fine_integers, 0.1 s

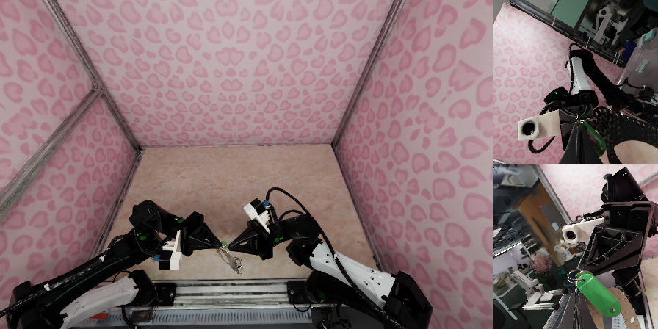R 62 -27 329, -34 92 20, 75 39 -53, 2. L 66 19 340, -40 -91 8, -46 13 -88, 1. Camera -118 -65 885, 64 0 -77, -1 -100 -1
6225,-2684,32871,-10881,-8734,-5397,154,6581,1866,34002,722,-17817,17345,129

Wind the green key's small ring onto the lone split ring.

6219,-2775,33247,-10828,-8751,-5457,0,6786,1972,33926,760,-17822,17422,0
